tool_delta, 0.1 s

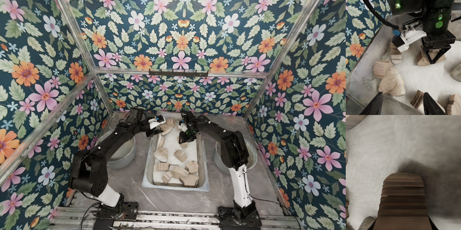R 78 791 505, -36 93 2, 87 33 37, 37. L -68 648 513, 72 56 42, 29 30 -91, 52. Camera 865, 1 72 69, 100 -1 0

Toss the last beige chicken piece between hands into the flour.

R502499498501500500499 L500500500500500500501
